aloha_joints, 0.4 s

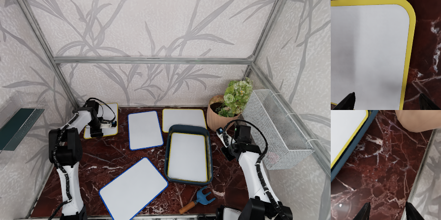R joints -14 70 53 -41 1 -44, 300 -384 151, 51 -15 -85, 38 -84 38, 43. L joints 4 130 107 -51 -2 84, 500 344 42, 25 5 -97, -95 -16 -26, 73. Camera -121 -34 888, 69 -3 -73, -2 -100 2
[0.073, 2.275, 1.859, -0.894, -0.034, 1.467, 0.80, -0.247, 1.224, 0.929, -0.719, 0.019, -0.770, 0.47]

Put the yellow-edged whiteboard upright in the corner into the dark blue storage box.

[0.086, 2.330, 1.858, -0.868, -0.023, 1.486, 0.81, -0.247, 1.224, 0.929, -0.719, 0.019, -0.770, 0.48]
